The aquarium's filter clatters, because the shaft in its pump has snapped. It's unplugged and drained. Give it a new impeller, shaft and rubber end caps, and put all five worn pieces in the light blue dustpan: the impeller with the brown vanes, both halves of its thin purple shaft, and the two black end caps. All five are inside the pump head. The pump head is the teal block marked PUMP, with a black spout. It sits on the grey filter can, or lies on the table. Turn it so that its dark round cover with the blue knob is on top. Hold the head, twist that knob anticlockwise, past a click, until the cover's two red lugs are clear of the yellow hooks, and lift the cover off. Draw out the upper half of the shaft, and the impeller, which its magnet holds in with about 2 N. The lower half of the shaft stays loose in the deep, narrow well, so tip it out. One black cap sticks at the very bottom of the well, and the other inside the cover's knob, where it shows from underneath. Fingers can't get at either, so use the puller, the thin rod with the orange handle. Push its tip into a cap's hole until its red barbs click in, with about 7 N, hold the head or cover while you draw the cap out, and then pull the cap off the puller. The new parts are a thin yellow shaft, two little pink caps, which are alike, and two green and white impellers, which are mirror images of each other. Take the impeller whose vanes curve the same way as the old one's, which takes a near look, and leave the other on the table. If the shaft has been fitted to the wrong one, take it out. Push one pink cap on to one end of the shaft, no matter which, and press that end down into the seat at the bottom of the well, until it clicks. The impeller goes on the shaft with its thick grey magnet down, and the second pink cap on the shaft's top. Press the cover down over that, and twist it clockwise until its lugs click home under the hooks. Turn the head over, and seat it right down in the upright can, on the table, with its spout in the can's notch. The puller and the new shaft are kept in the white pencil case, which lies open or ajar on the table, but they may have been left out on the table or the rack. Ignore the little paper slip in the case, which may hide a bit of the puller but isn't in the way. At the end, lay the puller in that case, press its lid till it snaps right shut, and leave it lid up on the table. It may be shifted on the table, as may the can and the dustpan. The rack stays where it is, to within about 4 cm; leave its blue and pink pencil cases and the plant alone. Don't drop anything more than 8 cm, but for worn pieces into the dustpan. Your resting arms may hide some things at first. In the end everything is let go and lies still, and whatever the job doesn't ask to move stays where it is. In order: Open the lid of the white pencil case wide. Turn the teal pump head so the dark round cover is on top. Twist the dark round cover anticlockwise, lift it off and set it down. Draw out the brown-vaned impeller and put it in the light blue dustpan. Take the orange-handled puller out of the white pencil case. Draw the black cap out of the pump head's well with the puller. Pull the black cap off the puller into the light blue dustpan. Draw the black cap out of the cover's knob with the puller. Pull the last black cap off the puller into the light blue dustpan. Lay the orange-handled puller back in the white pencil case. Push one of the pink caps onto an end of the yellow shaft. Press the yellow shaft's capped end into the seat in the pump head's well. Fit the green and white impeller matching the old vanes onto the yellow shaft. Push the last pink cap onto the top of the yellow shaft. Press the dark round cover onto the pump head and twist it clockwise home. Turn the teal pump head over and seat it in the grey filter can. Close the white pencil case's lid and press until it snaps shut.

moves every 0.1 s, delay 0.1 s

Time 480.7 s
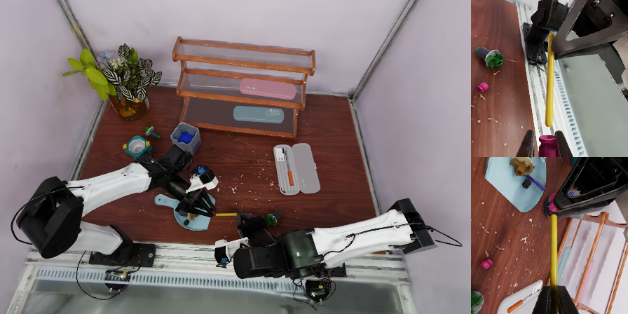C560 R508674305457553573470415543005 L490682309580536451473450418015

L509499500
L511498499
L511498499
L511498500
L511499501
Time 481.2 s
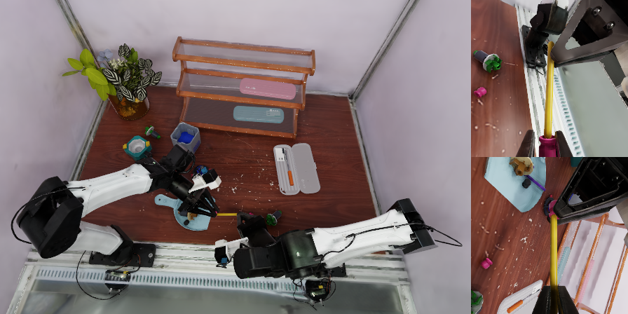C560 R508674305457552573470415543005 L492681308579535451472449419015

R500501499 L510498501
R499501499499499500495 L509497501502500499490
R496502497498499501495 L508495502503501498490
R494502495497498502495 L508493503504501496490
R492502494496498503495 L509491503505502495490
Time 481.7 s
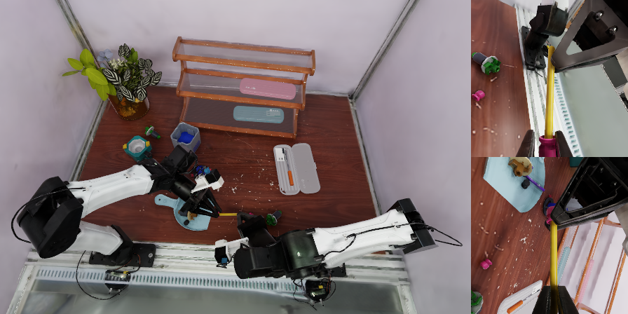C560 R508674305456552573471415543005 L494680308579535451472449419015

R491503492495497503495 L509490502505502494490
R492503493496497502495 L509491502505502495490
R494504494496497501495 L507494502504501496490
R497504497498498500495 L505498502503500499490
R501503499499499498495 L503501502502500501490
R501503500 L503503501
R502503500500500498495 L502504501501499502490
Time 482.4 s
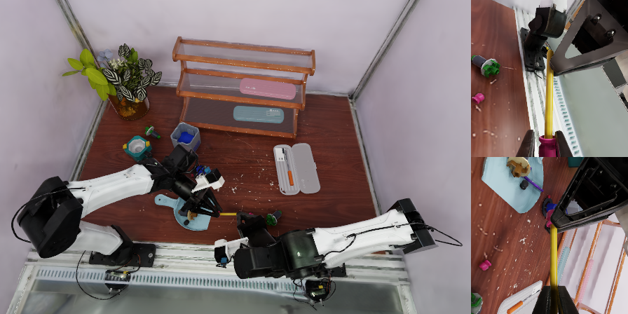C560 R508673305456552573472414543005 L494680308579535450471449419015

R502503500 L502504501
R502503500 L502504501
R502503500 L502504501
R502503500 L502504501
R502503500 L502504501
R501503500 L502503501
R501503500 L501503501
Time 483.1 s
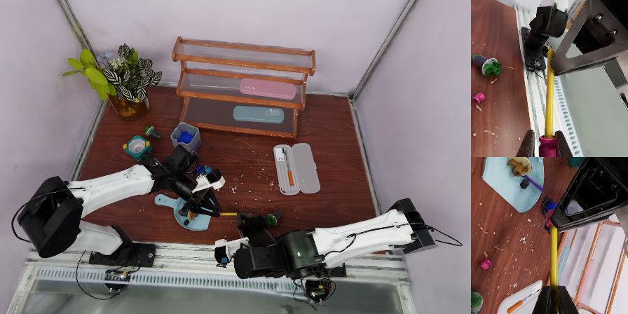C560 R508674305456552574471415543005 L495680308579536451472449418015

R500502500 L500502501
hold
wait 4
L500501500500500500521
L500501500500500500521
L500501500500500499518
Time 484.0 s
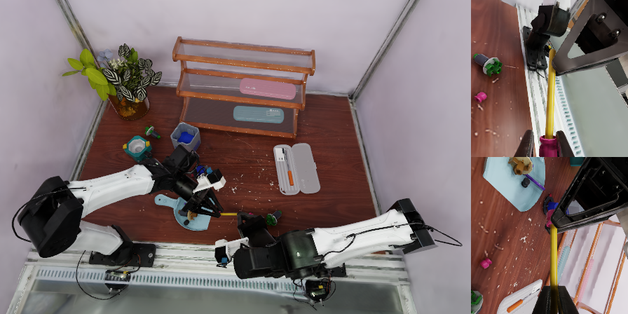C560 R508674305457553573470415544005 L495680308579537452473451417034

hold
L499501498
L499500497
L499499498
L499499498
L499499498
L493502495499502500500
L486504493500504500500
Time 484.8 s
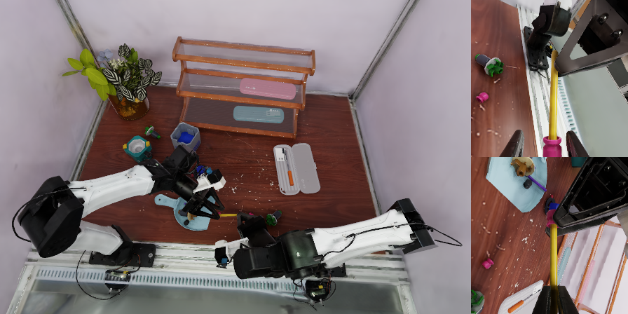C560 R508674305457553573470415544005 L495681308579537452473450418035

L475508494500503500500
L466511498
L463515509500491503500
L464516518501483506500
L465513528503468508500
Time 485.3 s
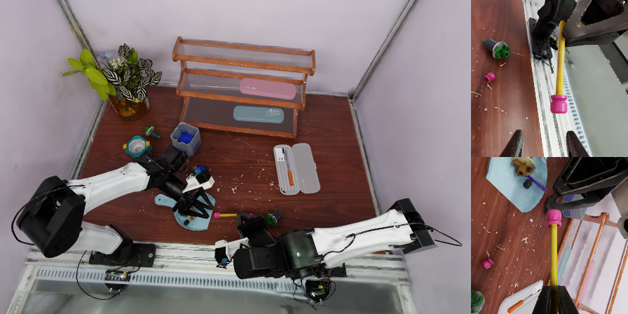C560 R508674305457553573470415544005 L483687311582539457481448417035

L467509540506456511500
L466508546508448513540
L465509552508444514540
L461510556508441513535
L456511557508439513514
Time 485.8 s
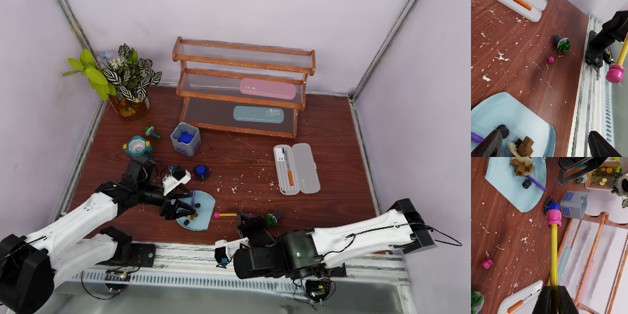C560 R508674305457553573470415543005 L470691322585552510536458417080

L452507557510438512507
L450502557512437511500
L451498553514438509500
L450494551515437507500
L449493549516438506500
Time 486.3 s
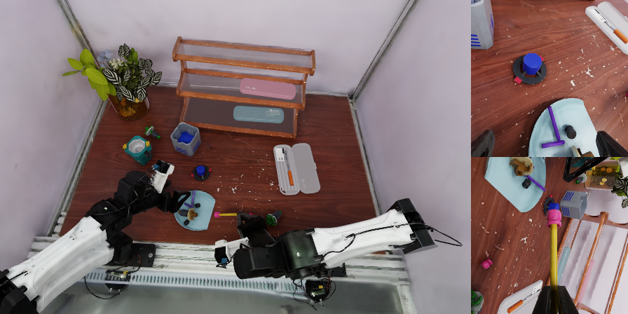C560 R508674305457552573470415543005 L457697337552559562585475454087

L449491547517438506500
L449492543517439506500
L451492539518440507500
L453487537519442507500
L456483536521443508500
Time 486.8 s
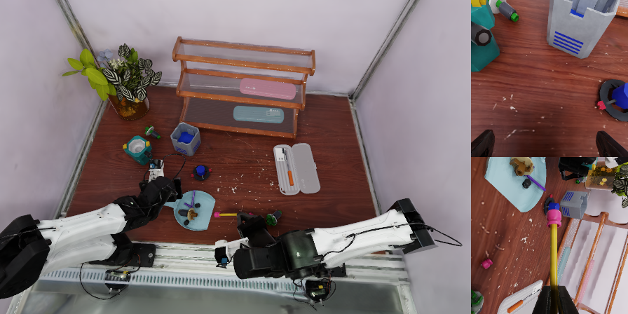C560 R508674305457553573470415543005 L441706349491560579599496514087

L457482532521445510500
L455486527519446513500
L455488524516449515500
L457489521514454517500
L468489518511466514500
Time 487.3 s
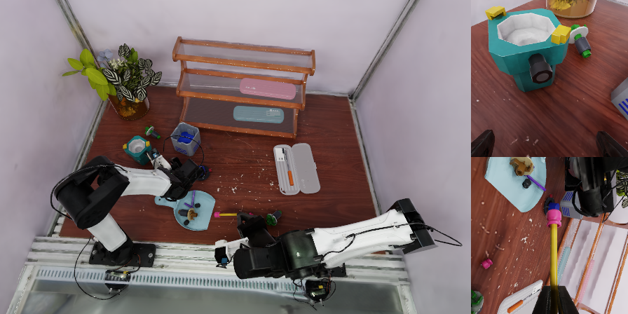C560 R508674305457553573470415543005 L432708364438546563571499570087

L477490515507477512500
L483487505505488511500
L487485500503494510500
L489486497501498510500
L491486498500499510500
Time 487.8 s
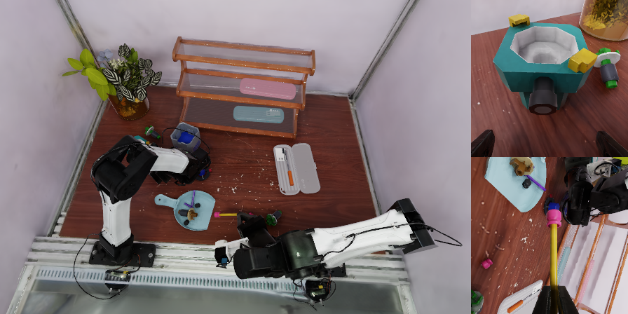C560 R508674305457553573470415543005 L428709367425542552556497583087

L492487500500500510500
L493487501501500509500
L494488501501501508500
L495491501500501506500
L497495501500500504500
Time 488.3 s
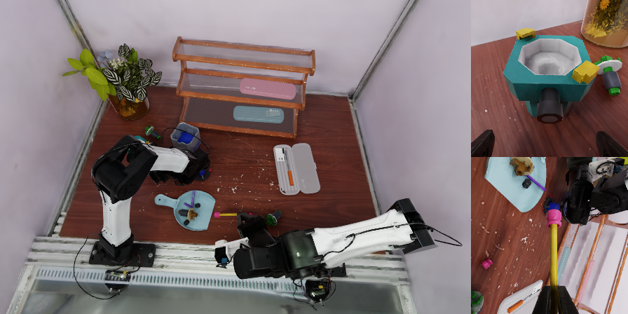C560 R508674305457553573470415543005 L426706367423536552556500583087

L499497501
hold
hold
hold
hold
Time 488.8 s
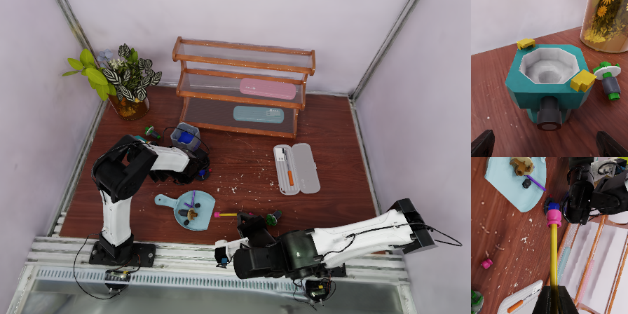C560 R508674305457553573470415543005 L426705368422534552556501583087

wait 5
L500503505500501499500
L499504511501502499500
L493506517502503499500
L486508521503503500500
L482508520502502500500
L483504522504502500500
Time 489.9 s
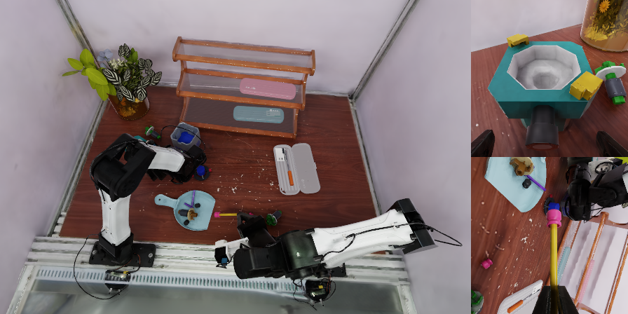C560 R508674305457553573470415543005 L421709372422535552556501583087

L485502520504502500500
L485503516503502500500
L488502511
L490502507502501500500
L496500504
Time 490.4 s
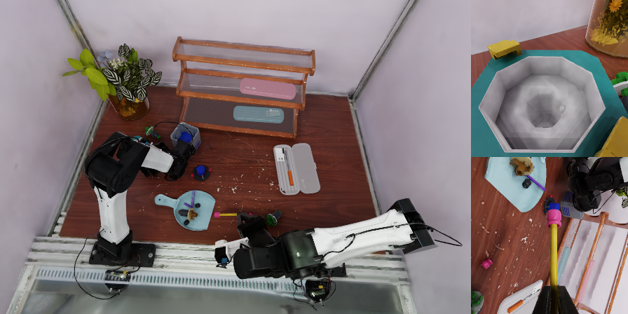C560 R508674305457553573470415543005 L415711376421534552555501583087

L499499504
L501499502501501499460
L501500501501501499460
L500500501501501499460
L500500501501501499460
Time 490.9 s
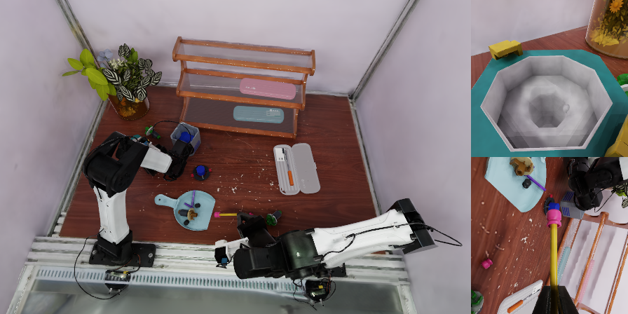C560 R508674305457553573470415543005 L414711376421533552556502583058

L500500501501500499460
L500500501501500499460
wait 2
R501502499498500500495
R502504499496501501495
R504504500487507504495
R505505502478513506495
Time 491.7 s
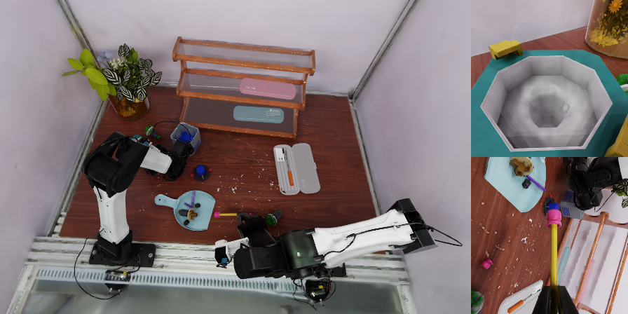C560 R509675306458555572474416548005 L414711376421533552556501583058

R506501506468522511495 L500497501
R503495507462528515495 L499494500502499501490
R502493507459532517495 L499489500
R503494506459533516495 L498483500502499503490
R503495504459534516495 L499474500501499502490
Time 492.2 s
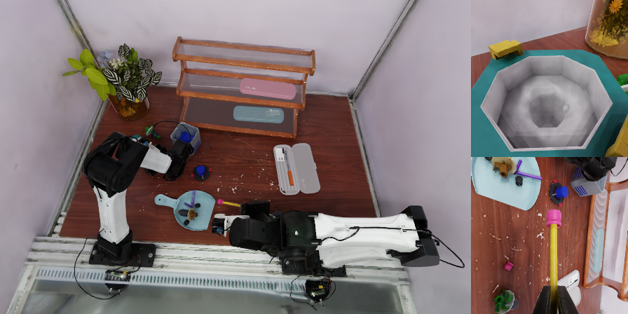C560 R510671312469572562511438578005 L414711377422533552556501583058

R503495503460535516495 L500465500501500502490
R502495502460536516495 L509457502503505502490
R501494502461537516495 L518454505505509502490
R501493501461538516495 L536460501505519503490
R500492500462538516495 L552469497505527503490
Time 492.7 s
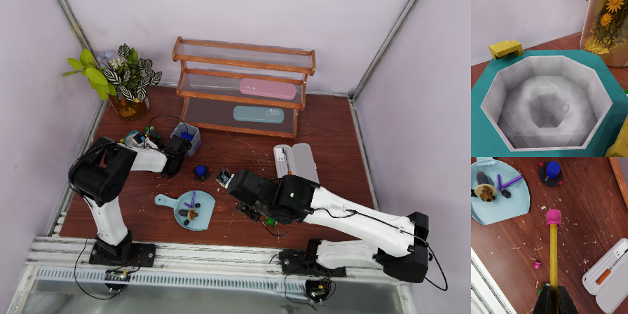C560 R512667319476588541562481576005 L417702376427535558562500579058

R499491500462539516495 L566477491504534503490
R498491501463539516495 L572478491505537502490
R498490501463540515495 L575477491506539500490
R497489501462540515495 L576476490507539499490
R496488502462540515495 L577476489507540498490
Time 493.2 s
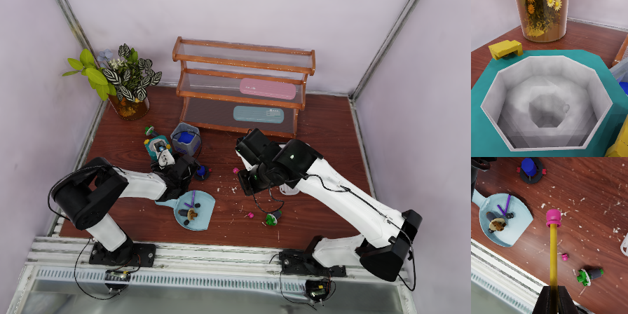C560 R513663326472594520592520533005 L442701367462538585592505539058

R496488502462541515495 L579476488507540497490
R495487502462540515495 L580476486507541496490
R495486502462540515495 L582475485507541494490
R494485504462540516495 L583474483507542493490
R494484505461540516495 L584473481506543492490
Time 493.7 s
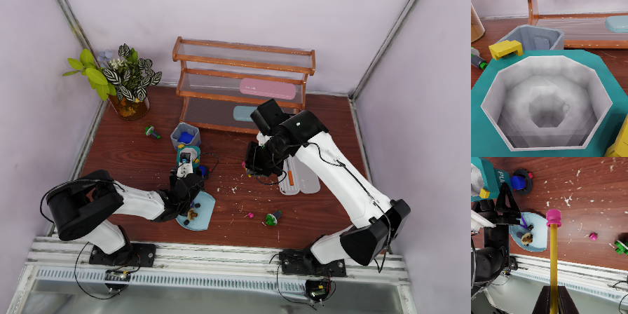C560 R514659333459591502587539471005 L468701359509540591599507488058

R493483506460540516495 L585475478505544493490
R492482507460539517495 L585475476505545492490
R491482507459539518495 L585475475505544492490
R492481509459538518495 L587474475505544492490
R492481511461536519495 L582472478505540491490
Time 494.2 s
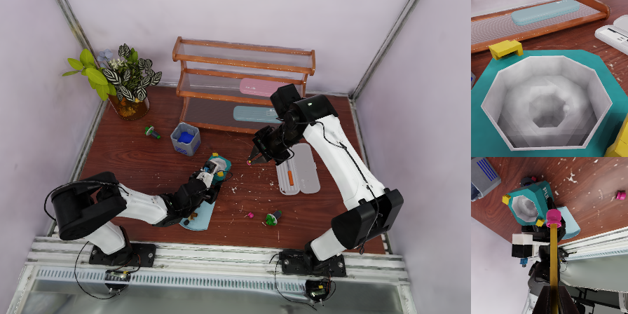C560 R515655340440580494550530419005 L492704349551546572580505440058

R492481514462534519495 L575466482505535489490
R493489512469528517495 L558460489506525489490
R493497511475521515495 L545458495506517489490
R493510505483512510495 L532458499507509489490
R494515501489506507495 L524459501507505489490
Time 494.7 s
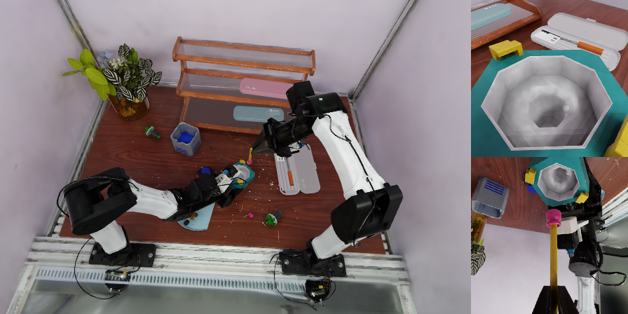C560 R516655346426567494513506401005 L508701344570547554560502420058

R495513497493502506495 L520461502507503489490
R496508495495500505495 L519461503507503489490
R496500495497500505495 L520459503508502488490
R496495495498500505495 L520457504508502488490
R496492495498500505495 L520456504509502487490
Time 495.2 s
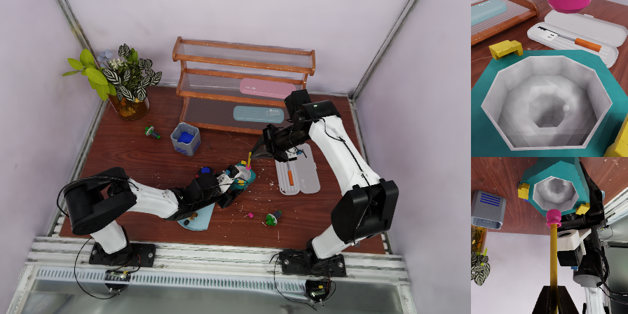C560 R515660347426567493511502401005 L507702344569549553560502420058

R497491494497499505495 L521456504508503487490
R497492494497499505495 L519459504508502487490
R497492494497499505495 L514467503507502489490
R497493495498499504495 L508480502505501493490
R498495496498499502495 L504491501503500496490
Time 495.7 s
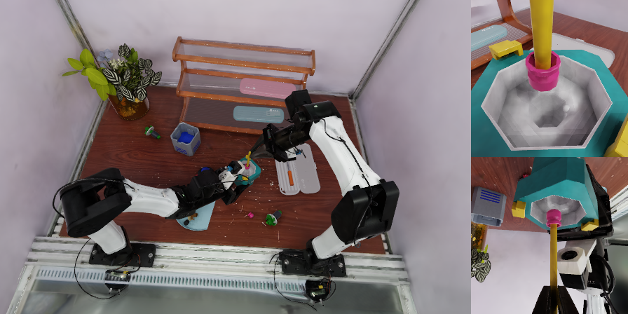C560 R515659346424564492512502401005 L512692345575538555559501419058

R499496496 L502497500
R500497498 L501499500
R500498499
R500498501 L498503501
L498504500
